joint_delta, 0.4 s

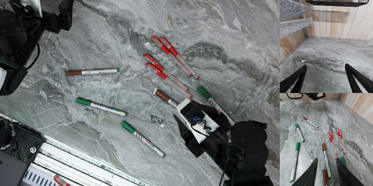R joints 31 69 22 9 -24 -27, 235 -87 93, 41 71 -57, 90 -42 12, 46. L joints 1 91 13 65 -4 -3, 368 320 109, 97 8 -24, 9 -100 4, 93. Camera 145 -10 746, 13 6 -99, 41 -91 0

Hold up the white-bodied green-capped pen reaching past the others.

R569576593403456438491
